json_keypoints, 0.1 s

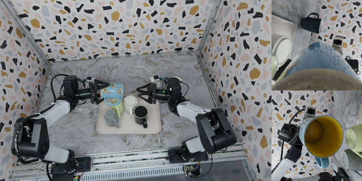R 290 -78 207, 28 95 -13, -5 -11 -99, 54. L 327 95 195, 26 -93 -26, 21 -20 96, 84. Camera -171 -40 943, 54 -2 -84, -8 -100 -2
{"right": {"points": [256.8, -192.0, 222.2, 292.3, -73.6, 243.8, 288.4, -82.1, 170.5]}, "left": {"points": [296.3, 207.2, 226.1, 337.9, 84.7, 245.0, 316.1, 105.9, 145.8]}}

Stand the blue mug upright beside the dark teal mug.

{"right": {"points": [254.0, -184.9, 223.3, 292.8, -69.4, 253.6, 291.2, -73.1, 179.7]}, "left": {"points": [296.5, 204.6, 252.4, 321.0, 86.3, 280.4, 319.7, 87.8, 217.7]}}
